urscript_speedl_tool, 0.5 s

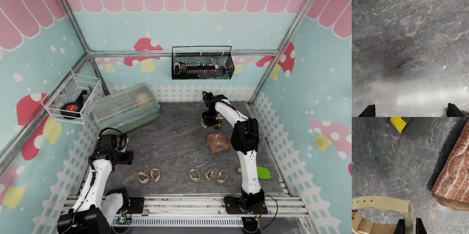R 214 775 574, -3 100 8, 40 8 -91, 8. L -277 761 342, 4 91 42, 100 0 -9, 71. Camera 861, 0 77 64, 100 0 0

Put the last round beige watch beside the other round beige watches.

speedl(in_tool([-0.248, 0.113, -0.022, -0.10, -0.11, -0.94]), a=5) # right
rq_move(254) # right
speedl(in_tool([0.000, 0.000, 0.000, 0.00, 0.00, 0.00]), a=5) # left
rq_move(53) # left
